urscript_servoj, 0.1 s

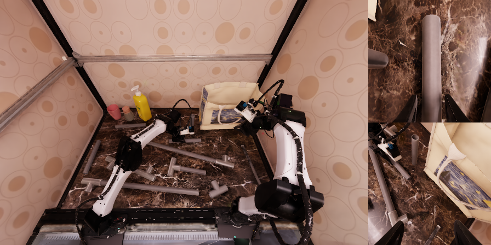R joints -18 84 92 -68 -34 -64, 345 -349 292, 59 36 -72, 69 -69 22, 65. L joints -36 150 134 -54 24 53, 434 -81 32, 2 -51 -86, -100 3 -3, 37. Camera -55 -51 795, 64 -4 -77, -6 -100 1
servoj([-0.3222, 1.4636, 1.6070, -1.1930, -0.6011, -1.1087]) # right
rq_move(79) # right
servoj([-0.6284, 2.6144, 2.3364, -0.9461, 0.4182, 0.9222]) # left
rq_move(156) # left

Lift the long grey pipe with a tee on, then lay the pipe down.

servoj([-0.3855, 1.4264, 1.4891, -1.3308, -0.6811, -1.3657]) # right
rq_move(78) # right
servoj([-0.6412, 2.5123, 2.3364, -1.0254, 0.4002, 0.9912]) # left
rq_move(106) # left
